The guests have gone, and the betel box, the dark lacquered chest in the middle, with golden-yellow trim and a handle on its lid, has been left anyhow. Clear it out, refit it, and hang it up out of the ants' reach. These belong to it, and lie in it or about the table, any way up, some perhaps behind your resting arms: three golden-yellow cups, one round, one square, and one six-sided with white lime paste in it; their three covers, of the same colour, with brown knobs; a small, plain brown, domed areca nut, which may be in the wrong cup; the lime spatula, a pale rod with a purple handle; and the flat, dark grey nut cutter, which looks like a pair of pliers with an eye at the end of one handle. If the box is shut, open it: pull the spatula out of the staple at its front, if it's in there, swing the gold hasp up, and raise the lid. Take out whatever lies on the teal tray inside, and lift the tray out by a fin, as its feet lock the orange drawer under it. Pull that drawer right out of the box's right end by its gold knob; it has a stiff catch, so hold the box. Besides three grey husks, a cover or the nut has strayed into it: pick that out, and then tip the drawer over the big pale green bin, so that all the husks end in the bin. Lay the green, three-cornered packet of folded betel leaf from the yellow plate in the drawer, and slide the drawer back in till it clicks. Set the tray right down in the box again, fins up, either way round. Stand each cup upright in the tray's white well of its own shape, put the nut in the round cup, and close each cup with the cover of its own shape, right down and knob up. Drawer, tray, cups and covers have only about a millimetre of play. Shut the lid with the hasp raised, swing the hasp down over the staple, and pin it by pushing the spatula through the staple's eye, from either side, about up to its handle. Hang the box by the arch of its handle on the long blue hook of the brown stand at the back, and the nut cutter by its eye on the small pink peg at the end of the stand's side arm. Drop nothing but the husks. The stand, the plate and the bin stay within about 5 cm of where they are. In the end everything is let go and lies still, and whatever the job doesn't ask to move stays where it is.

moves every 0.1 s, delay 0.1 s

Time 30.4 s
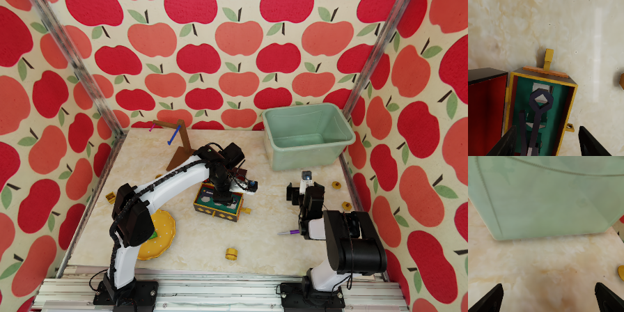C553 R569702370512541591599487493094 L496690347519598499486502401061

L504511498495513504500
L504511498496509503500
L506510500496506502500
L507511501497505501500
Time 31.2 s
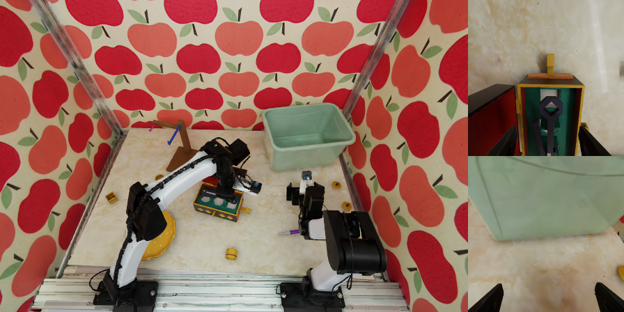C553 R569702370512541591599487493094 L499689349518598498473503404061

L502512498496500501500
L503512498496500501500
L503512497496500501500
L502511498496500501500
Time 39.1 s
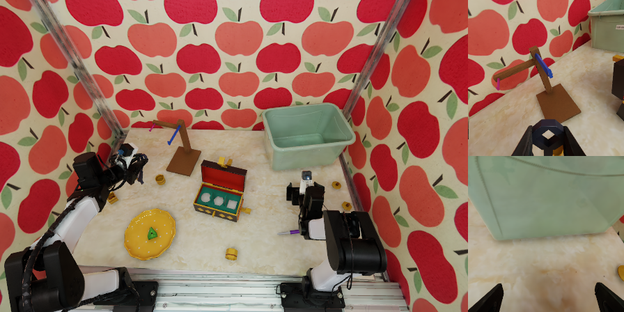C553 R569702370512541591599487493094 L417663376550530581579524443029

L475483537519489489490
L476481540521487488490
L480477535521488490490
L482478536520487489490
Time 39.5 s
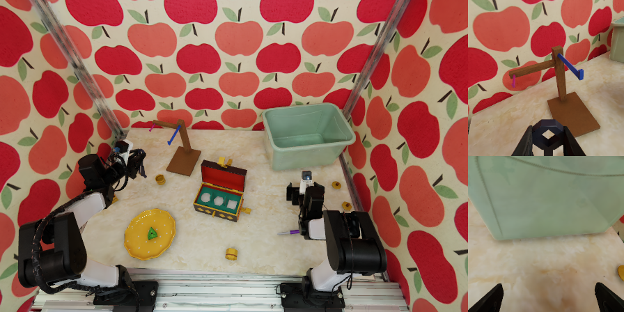C553 R569702370512541591599487493094 L409670388543518589588515455029

L483478537521486488490
L486478534520487489490
L488482536519488490490
L489477538519489491490
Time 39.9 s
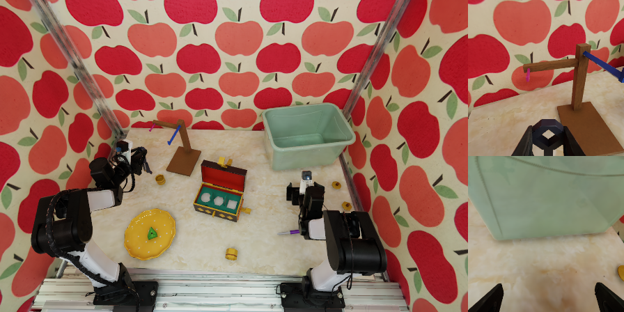C553 R569702370512541591599487493094 L406678396534511593594505465029

L489474539520489492490
L491471527518491495490
L494473522515493496490
L496472520513495498490
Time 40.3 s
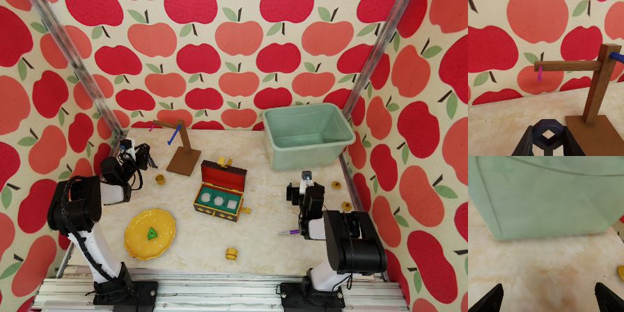C553 R569702370512541591599487493094 L405681405529505596596499471029

L497474522512496499490
L499479519511497499490
L499481516510498499490
L499480515510498499490
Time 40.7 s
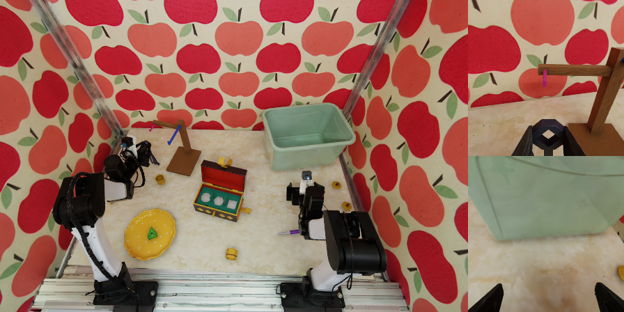C553 R569702370512541591599487493094 L405682409527503596596497473029

L498476512510498500490
L499471512512498501490
L500469512512498502490
L501469513513498502490
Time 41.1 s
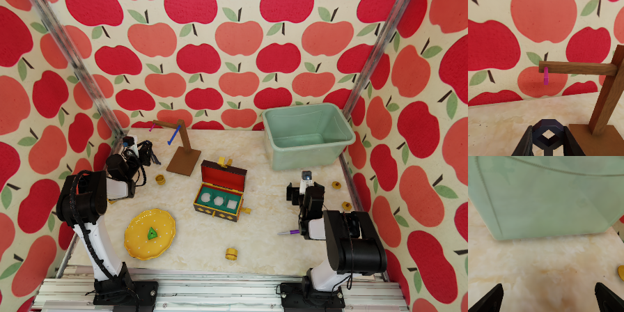C553 R569702370512541591599487493094 L405683411527503596596495473029

L502470513512499502490
L500472510512499502490
L499473508511498502490
L498473506511498501490
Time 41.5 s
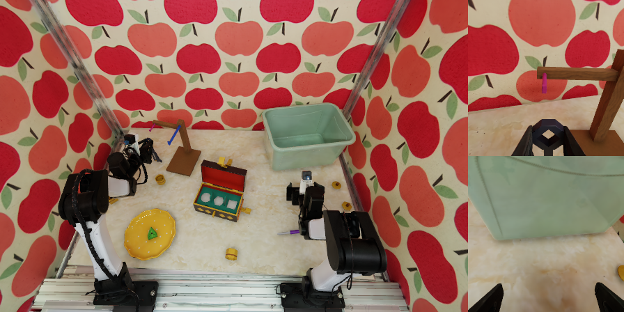C553 R569702370512541591599487493094 L406683413528501596596496472029

L498473506511498502490
L498473506511498502490
L498473506511498502490
L498476505510498501490
L499482503507499501490
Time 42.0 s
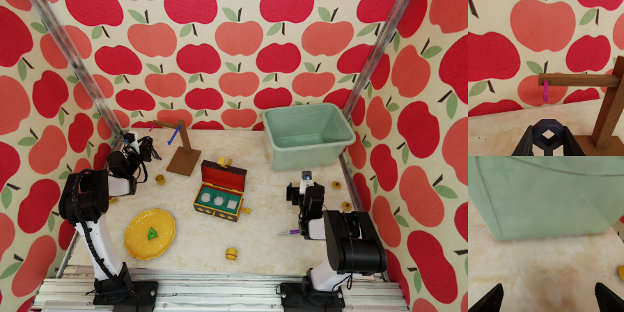C553 R569702370512541591599487493094 L406679414527497596596498473029

L500490501504499501490
L500497500
hold
hold
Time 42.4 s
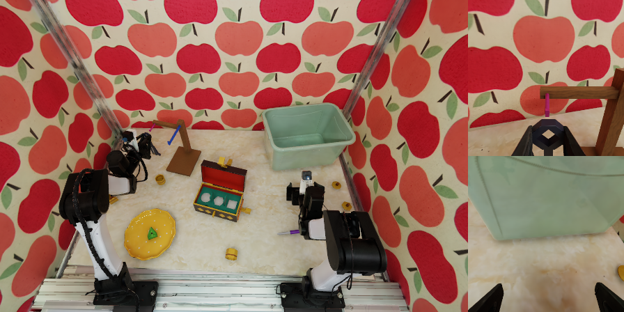C553 R569702370512541591599487493094 L406676415526492596597500474029

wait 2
L500501501
L500501503
L501501506500501500490
L502501508
L502503507500501500490
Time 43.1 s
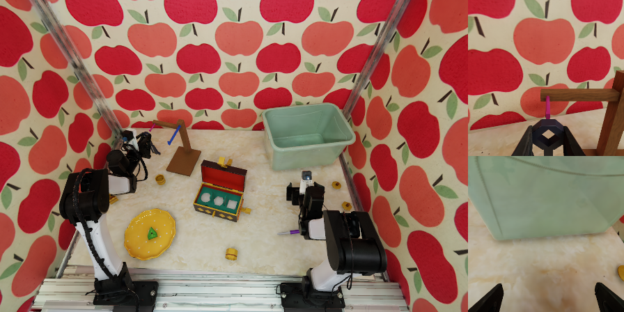C553 R569702370512541591599487493094 L406675416526491596597501474029

L503504507
L503503508500501500490
L502502507
L501501506
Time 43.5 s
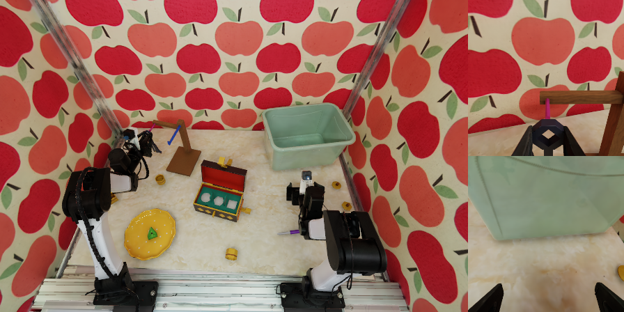C553 R569702370512541591599487493094 L406675418527490596596501473029

L501502505500500500490
L501502504
L501503502
L500502501
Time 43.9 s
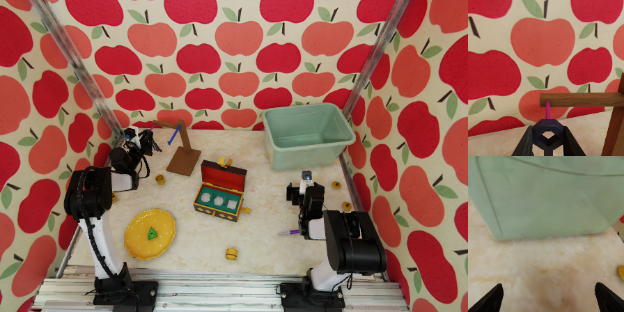C553 R569702370512541591599487493094 L407675419527490596596501473029

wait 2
L500501501
L500501502
L500501503
L501502504500500500490
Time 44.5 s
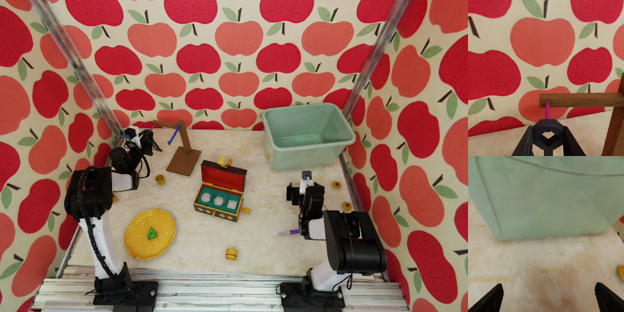C553 R569702370512541591599487493094 L407675420527490596596501473029

L502502505
L502502505500501500490
L502502504
L502501503
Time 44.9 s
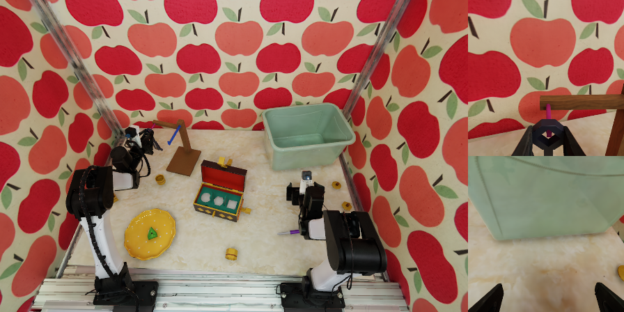C553 R569702370512541591599487493094 L407675421527489596596502473029

L502501502
L502501501
L502502500
L502503500
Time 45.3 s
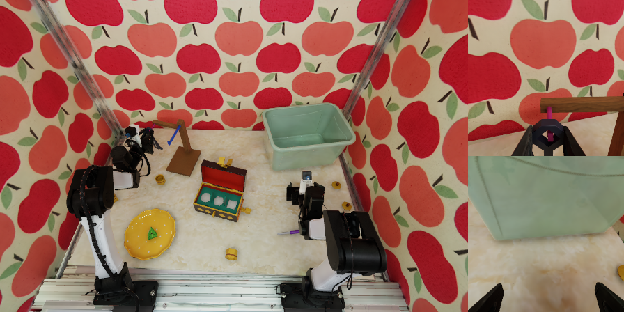C553 R569702370512541591599487493094 L407675422527488596596502473029

L502503500
L502503500
L502503500
L501503500
L501502500
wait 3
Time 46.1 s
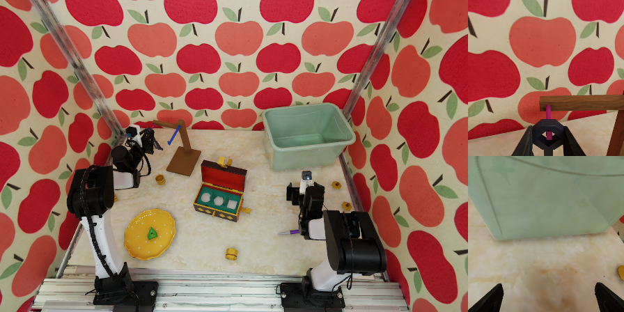C553 R569702370512541591599487493094 L407676422527489596596501473029

hold
L501500500
L501500501
L501500502
L502500503
L502500505
L501500506501500500490
L501500505
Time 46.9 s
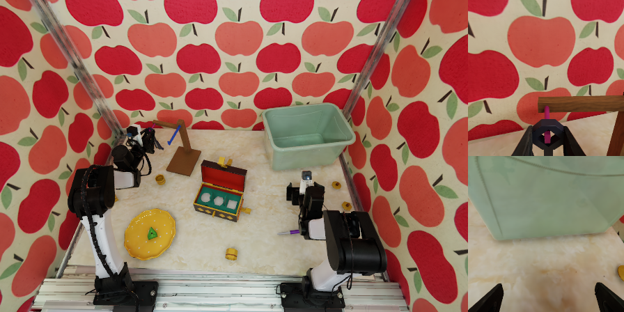C553 R569702370512541591599487493094 L408676423528489596596501472029

L500500504
L500499502
L499499502
hold
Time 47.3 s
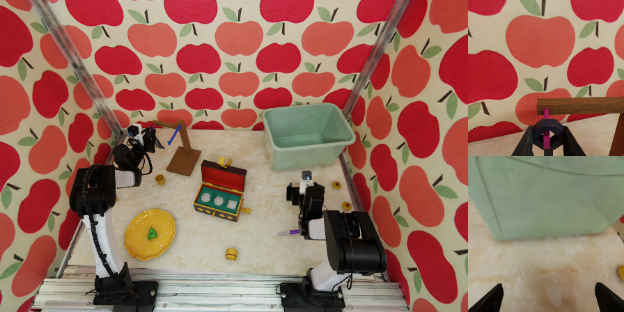C553 R569702370512541591599487493094 L408676424528489595596502472029

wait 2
L499499502
L499499503
L499502504
L500505503
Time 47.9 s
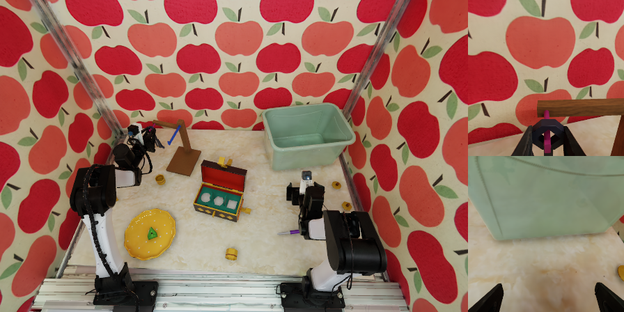C553 R569702370512541591599487493094 L408676425528488595596502472029

L500506502
L500505501
hold
hold
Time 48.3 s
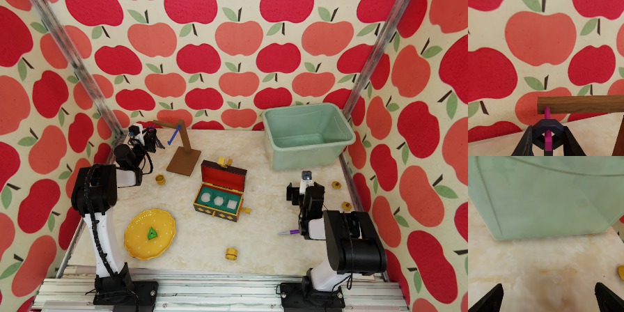C553 R569702370512541591599487493094 L408677425528489595596501472029

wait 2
L500500500500500500527
L500500500500500500527
L500500500500500500524
hold
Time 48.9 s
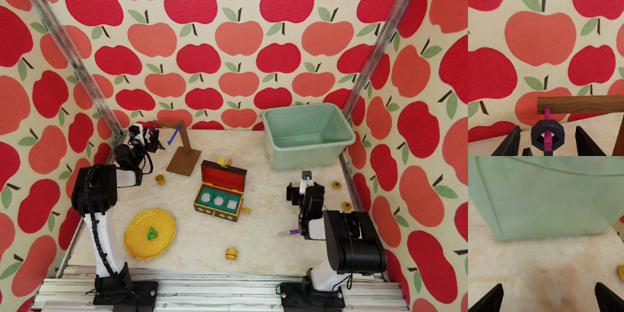C553 R569702370512541591599487493094 L409677425528489595596501472054

L495504491499499500500
L492508481497498501500
L499512469492497501500
L509509460489498502500
L512493461491498503500
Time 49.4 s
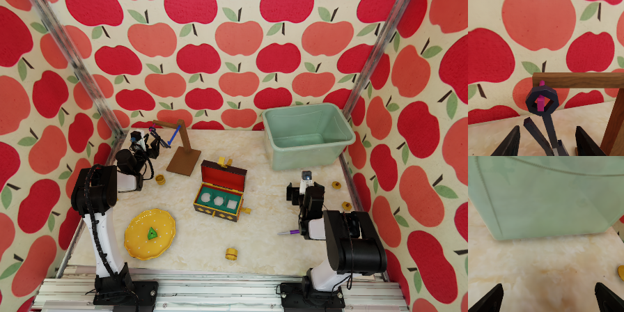C553 R569702370512541591599487493094 L409687418527500596596498473055

L515484463492498505500
L520489463490498505500
L522502460485498505500
L514507469487498504500
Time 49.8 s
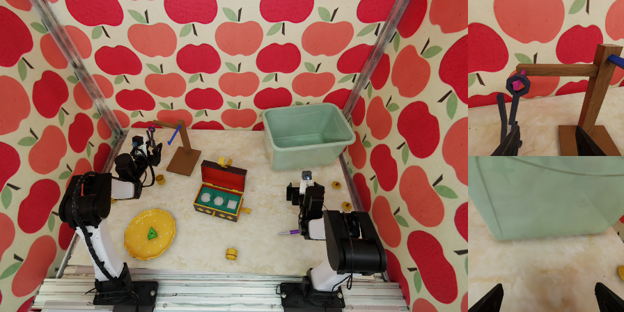C553 R569702370512541591599487493094 L415683408527506596596499473055

L512509468486497505500
L512511465485496505500
L514512457482495506500
L512507467487497504500
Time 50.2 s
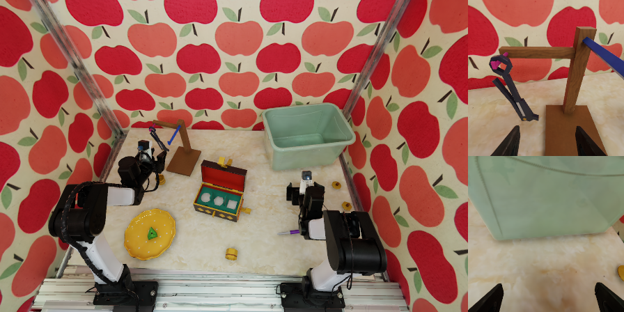C553 R569702370512541591599487493094 L422685398525522594597499474055

L510507467487496505480
L509512463486496505480
L513515454483496506488
L510510464487497505500
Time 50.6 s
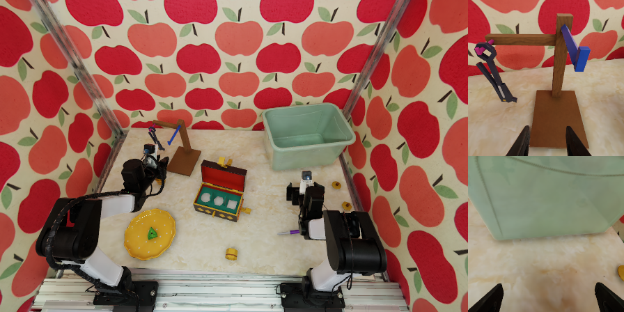C553 R569702370512541591599487493094 L427685390523531592597500476035

L510508465487497505500
L510512462486496505500
L513513454484496505500
L519511452484496504500
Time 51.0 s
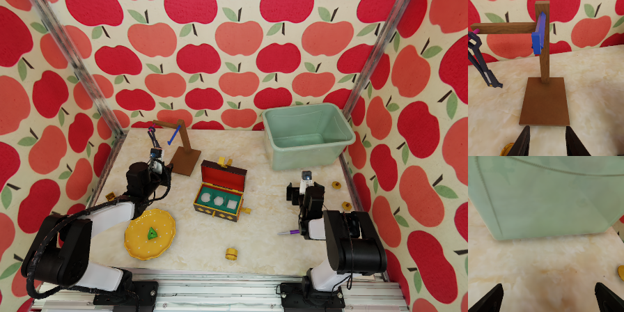C553 R569702370512541591599487493094 L434684381522540589597502475035

L518513454483495504500
L515517457483494504500
L515520460483494504500
L517517464484494504500
